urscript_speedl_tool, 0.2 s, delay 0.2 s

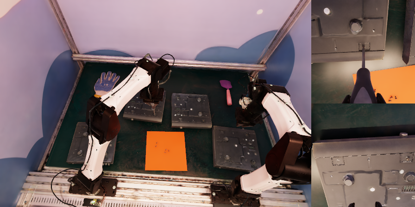R 404 708 354, 0 100 0, 98 0 -18, 20. L -2 688 451, 5 100 4, 99 -5 -14, 26. Camera 851, 1 84 55, 100 -2 0

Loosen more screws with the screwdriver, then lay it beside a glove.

speedl(in_tool([0.000, 0.000, 0.000, 0.00, 0.00, 0.00]), a=5) # right
rq_move(204) # right
speedl(in_tool([-0.003, 0.003, -0.005, -0.01, 0.00, -0.65]), a=5) # left
rq_move(255) # left
